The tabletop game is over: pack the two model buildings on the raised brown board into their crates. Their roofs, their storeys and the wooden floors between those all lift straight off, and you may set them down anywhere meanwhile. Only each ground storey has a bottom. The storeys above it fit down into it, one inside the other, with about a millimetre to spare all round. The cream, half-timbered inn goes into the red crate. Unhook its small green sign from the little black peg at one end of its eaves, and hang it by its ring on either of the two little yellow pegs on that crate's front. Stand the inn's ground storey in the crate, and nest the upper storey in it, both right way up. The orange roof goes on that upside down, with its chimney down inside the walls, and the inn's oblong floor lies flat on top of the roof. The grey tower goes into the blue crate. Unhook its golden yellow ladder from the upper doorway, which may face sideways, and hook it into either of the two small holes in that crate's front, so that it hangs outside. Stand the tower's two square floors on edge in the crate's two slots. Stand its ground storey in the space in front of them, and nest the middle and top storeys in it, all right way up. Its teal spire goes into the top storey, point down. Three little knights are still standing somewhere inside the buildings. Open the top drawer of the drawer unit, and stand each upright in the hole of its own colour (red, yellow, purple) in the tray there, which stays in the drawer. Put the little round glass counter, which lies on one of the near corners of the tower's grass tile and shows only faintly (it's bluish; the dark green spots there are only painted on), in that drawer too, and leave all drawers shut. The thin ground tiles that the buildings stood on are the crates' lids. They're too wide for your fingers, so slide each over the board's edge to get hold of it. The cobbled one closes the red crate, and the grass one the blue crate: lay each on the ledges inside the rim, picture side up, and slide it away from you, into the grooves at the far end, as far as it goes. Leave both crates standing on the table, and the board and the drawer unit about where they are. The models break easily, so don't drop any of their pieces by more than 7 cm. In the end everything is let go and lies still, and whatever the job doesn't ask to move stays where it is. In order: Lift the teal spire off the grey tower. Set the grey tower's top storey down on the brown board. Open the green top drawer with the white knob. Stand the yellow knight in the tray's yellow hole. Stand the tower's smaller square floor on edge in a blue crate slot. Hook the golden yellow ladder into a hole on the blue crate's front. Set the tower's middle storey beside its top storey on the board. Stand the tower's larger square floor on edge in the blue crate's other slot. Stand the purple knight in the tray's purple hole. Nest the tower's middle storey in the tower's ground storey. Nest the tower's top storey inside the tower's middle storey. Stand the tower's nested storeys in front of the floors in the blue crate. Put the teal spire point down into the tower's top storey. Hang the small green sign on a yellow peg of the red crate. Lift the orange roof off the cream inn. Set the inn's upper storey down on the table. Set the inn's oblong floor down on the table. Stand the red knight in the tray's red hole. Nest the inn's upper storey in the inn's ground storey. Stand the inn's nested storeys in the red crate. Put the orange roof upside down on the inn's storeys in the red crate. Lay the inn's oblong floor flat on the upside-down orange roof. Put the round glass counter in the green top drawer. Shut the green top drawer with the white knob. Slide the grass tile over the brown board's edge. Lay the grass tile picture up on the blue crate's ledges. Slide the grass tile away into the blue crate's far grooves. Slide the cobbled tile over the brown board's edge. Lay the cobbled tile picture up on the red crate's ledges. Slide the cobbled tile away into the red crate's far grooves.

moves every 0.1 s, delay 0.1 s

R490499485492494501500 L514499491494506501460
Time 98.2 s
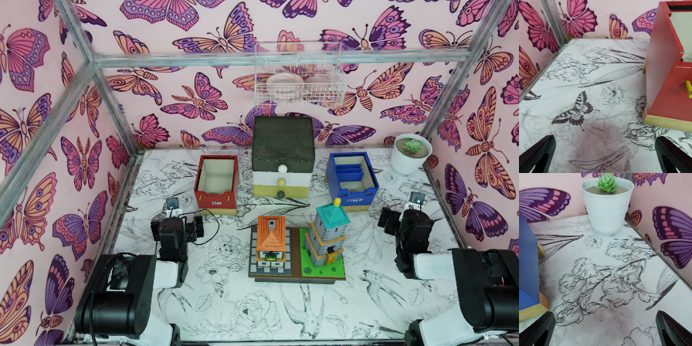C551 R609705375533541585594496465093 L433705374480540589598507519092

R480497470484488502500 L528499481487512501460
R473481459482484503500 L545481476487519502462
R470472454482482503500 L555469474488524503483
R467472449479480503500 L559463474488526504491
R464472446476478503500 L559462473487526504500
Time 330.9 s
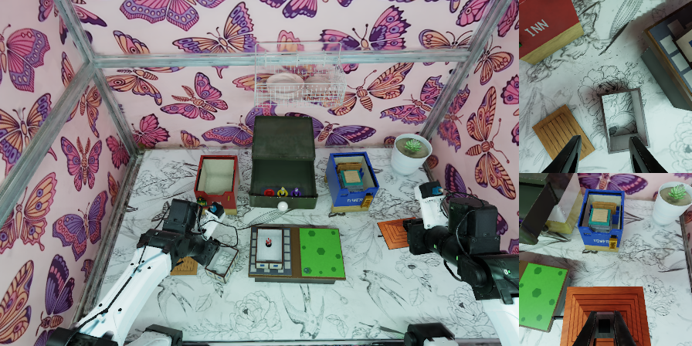C551 R586660340489567574599500515016 L465696344529587541579502439037

L560472479497550500500
L557474480498548500500
L554476482498545499500
L546481485499537498500
L540486489500530498500
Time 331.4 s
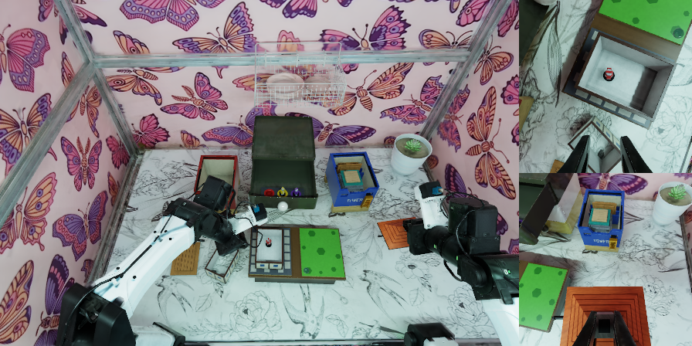C551 R586660340489567574599500515016 L488686342546587517531503405027

L533498492500520498500
L529506494500514498500
L521512494498508498500
L515512495497505498500
L509508495497503498500
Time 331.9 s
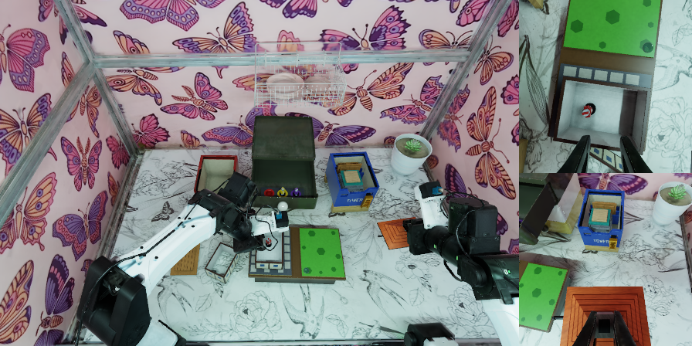C551 R586660340489567574599500515016 L499688341548587507509503400027

L506504494497502498500
L504500494498502498500
L504499494498502498500
L503499493498501498500
L503499493497501498500
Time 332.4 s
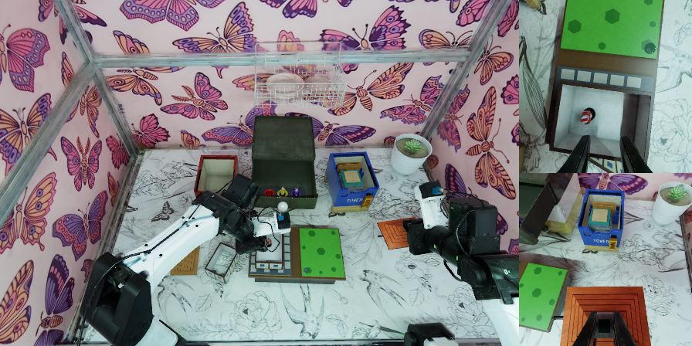C551 R586660340489567574599500515016 L500690341548587507509503400027

L502499494498501499500
L502498496
L501498497
L500498498
L499499499
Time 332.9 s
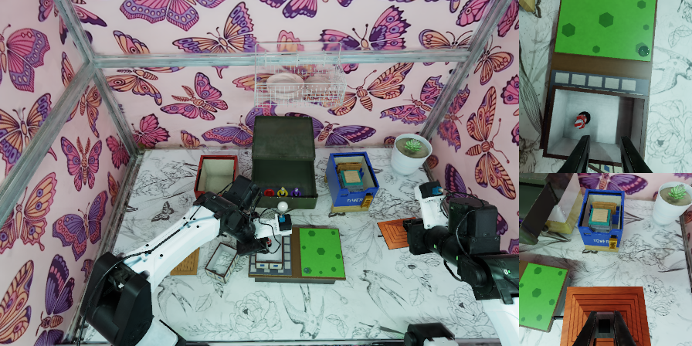C551 R586660340489567574599500515016 L501690340550587505507501400027

L499499499
L499499500
hold
L499498500
hold
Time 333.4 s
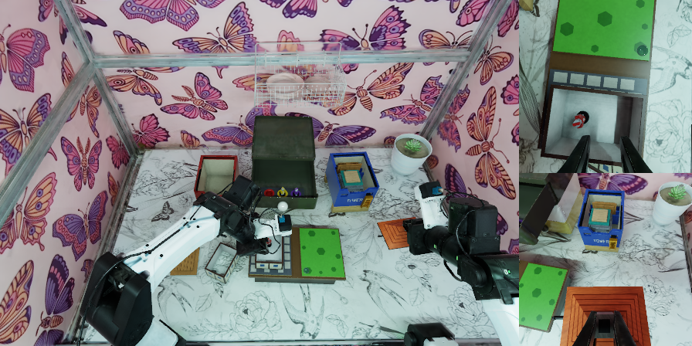C551 R586660340489567574599500515016 L501690339549587504507501400027

L500498501
L500498501
L500498501
L500498501
L500498501
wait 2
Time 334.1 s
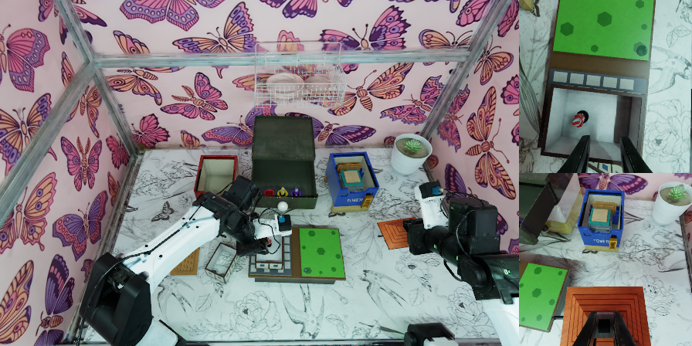C551 R586660340489567574599500515016 L501690339549587504507501400027

hold
L498494504499499500494
L496489507499498501494
L497486513499497500500
L498489516500496500500
L498501518499495500500
L498511518498496501500
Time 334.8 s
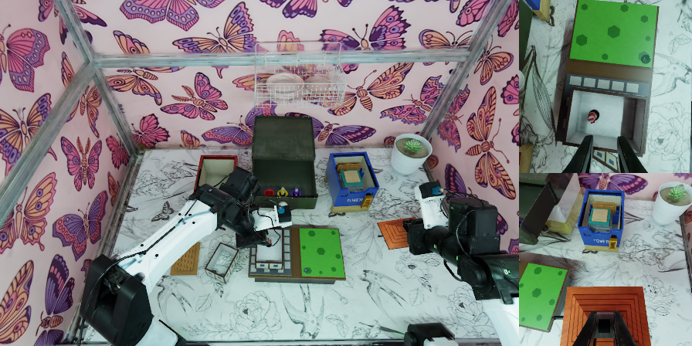C551 R586660340489567574599500515016 L501683342551586508509503400022

L498518516497496502500
L498519515498496501500
L499513512
L499510510
L499511507
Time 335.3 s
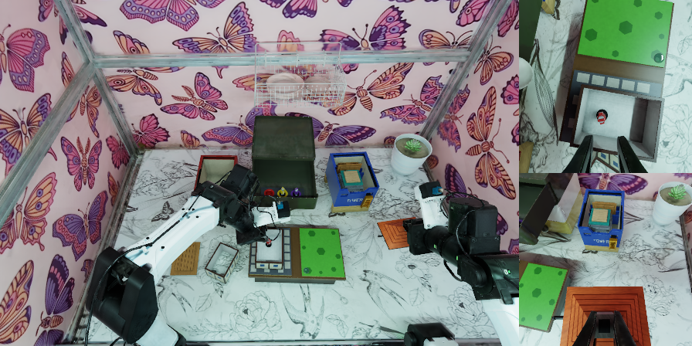C551 R586660340489567574599500515016 L501686346550586508513502401022

L499511505
L499511504
L498512504
L498511503
L498508502
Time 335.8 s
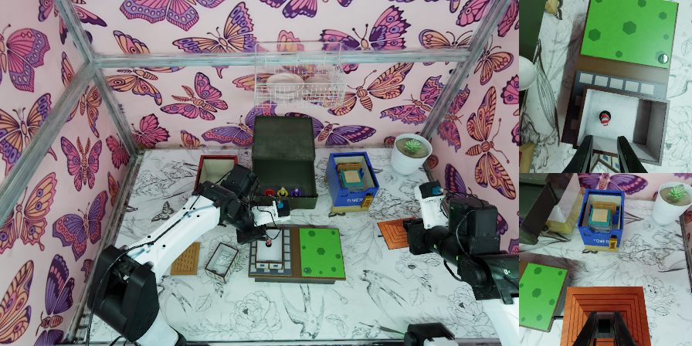C551 R586660340489567574599500515016 L501687347550586508514501401022

L500503501
hold
hold
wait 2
L505507502
L511513504502500499500
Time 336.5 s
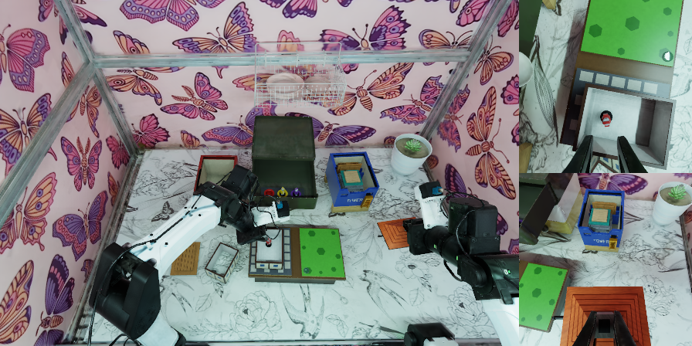C551 R586660340489567574599500515016 L501689347550586508514501401022

L512518503501501500500
L511519501
L510514500
L507511499501501501500
L505506500
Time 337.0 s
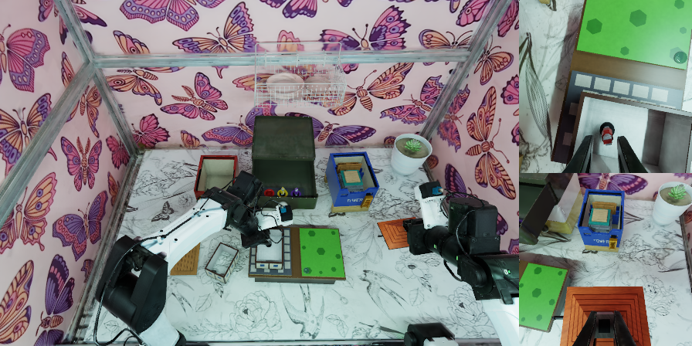C551 R586660340489567574599500515016 L503695348550587507514500401022

L504503500
L502501500
L502500499
L502500499
L502501499
L502500499
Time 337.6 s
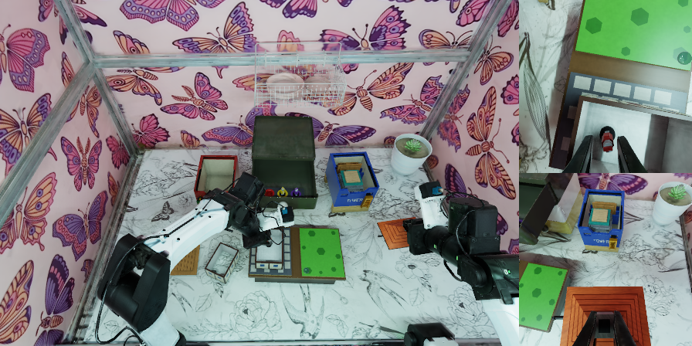C551 R586660340489567574599500515016 L504697348549587507514500401022

hold
hold
hold
hold
L500500500500500499478
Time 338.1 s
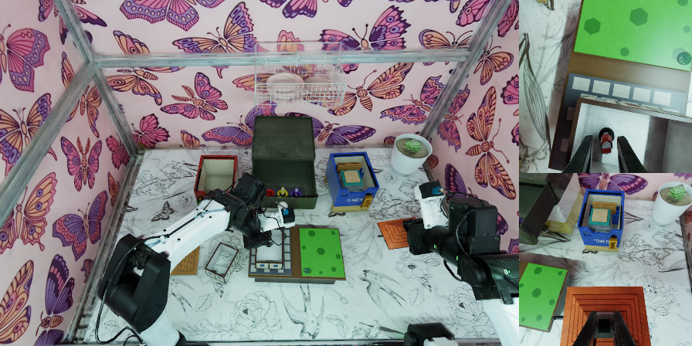C551 R586660340489567574599500515016 L504697348549587508514501401022

L500500500500500499478
L500500499499500500490
L500500499499500500490
L499500499499500500490
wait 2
L499497497
L498494496
L496484494
L495474492498500501490
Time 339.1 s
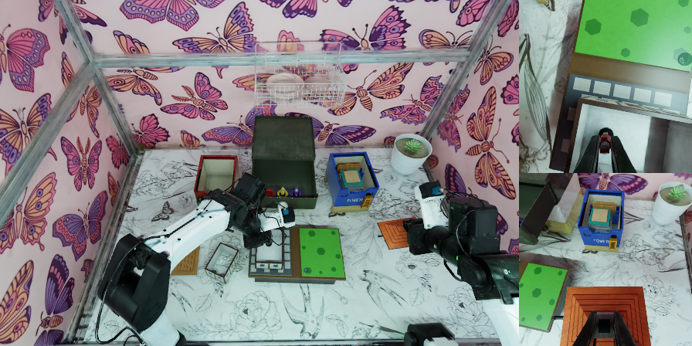C551 R586660340489567574599500515016 L504697348549587508514501401010

L495463491
L496454493499500500490
L495443492
L494435490498500501490
L494429494499496500490
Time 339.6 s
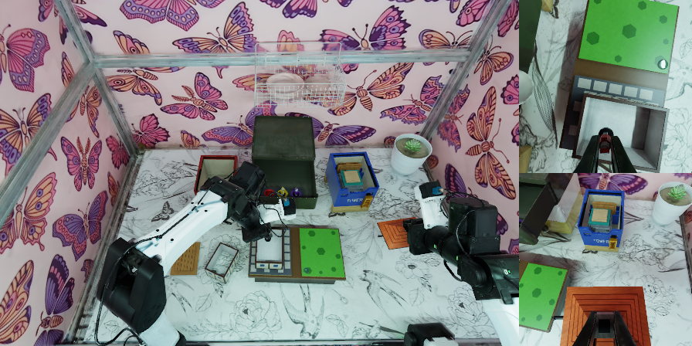C551 R586660340489567574599500515016 L504684347548588506514499401010

L494429497499493500490
L493440515499480500490
L492450533498468500490
L490469549498457499490
L489482558499451497490
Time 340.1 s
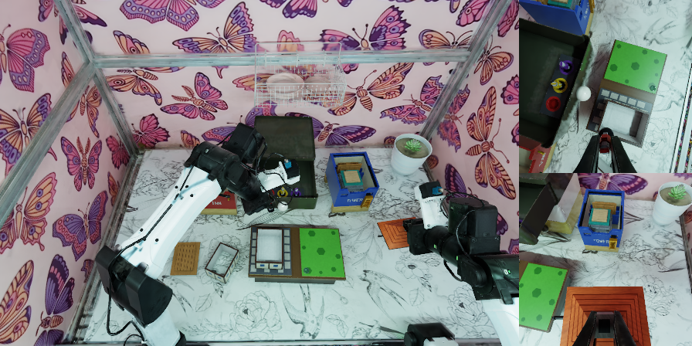C551 R586660340489567574599500515016 L505656354550585519531503405010

L487498557498449499490
L489504559499449499490
L492519553497456503490
L493532546494463506490
L495542531491477509490
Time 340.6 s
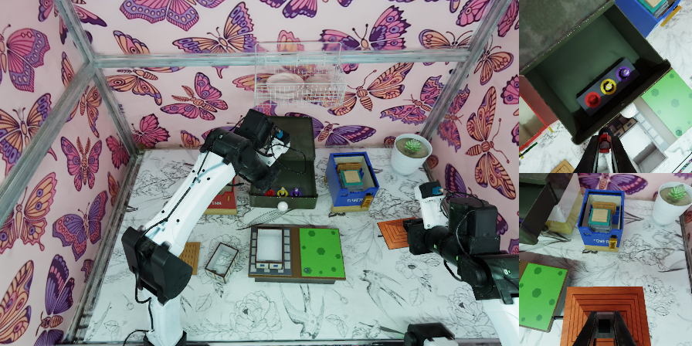C551 R586660340489567574599500515016 L504661373532588535576498435010

L495547517489487510490
L495537507491494509490
L495525504494497507490
L496509504498498504490
L496499504501498502490
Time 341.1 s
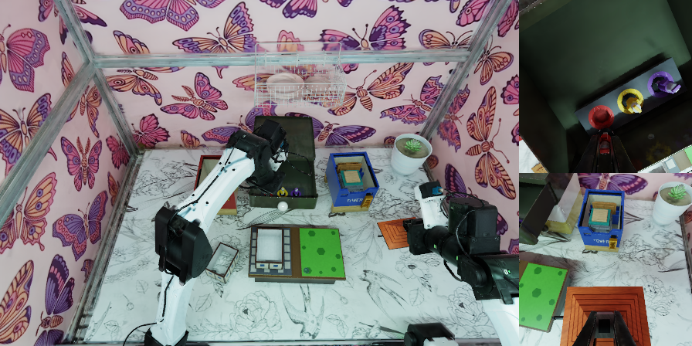C551 R586660340489567574599500515016 L504679378518595525584498446010

L496494504502499502490
L496495504502499502490
L496495504503499502490
L496497503502499502490
L497498503
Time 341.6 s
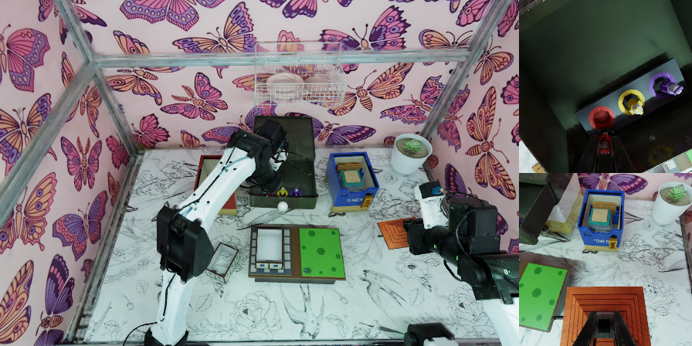C551 R586660340489567574599500515016 L504678379517595525585498447010

L498498502
L499498501
hold
hold
hold
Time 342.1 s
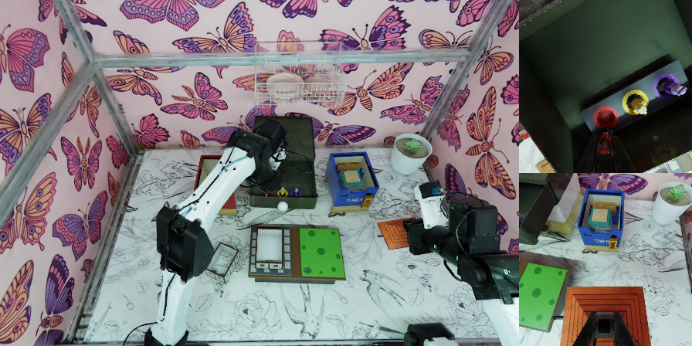C551 R586660340489567574599500515016 L503678379516595526585500447010

hold
L503503504
L505505507
L506507509
L505508508
L504506506
L504504506
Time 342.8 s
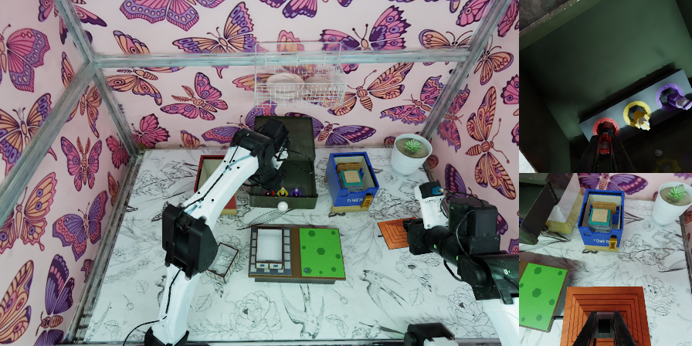C551 R586660340489567574599500515016 L505680382516595526585500447010

L503504503
L502503502
hold
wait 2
L501501500500500499514
L501501500500500499512
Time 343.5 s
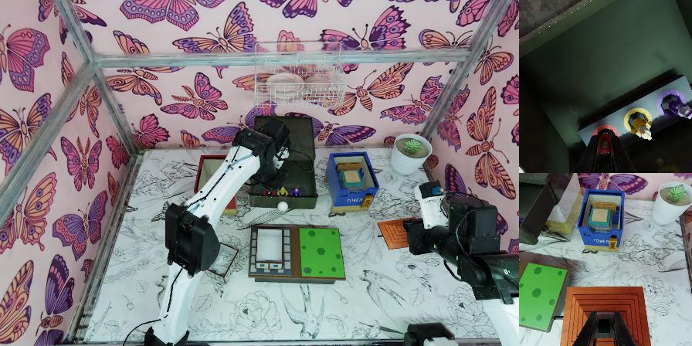C551 R586660340489567574599500515016 L505681383516595526585500447011

L501501500500500500510
hold
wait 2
L501489502502500499500
L502477503503500498500
L503465505510500493500
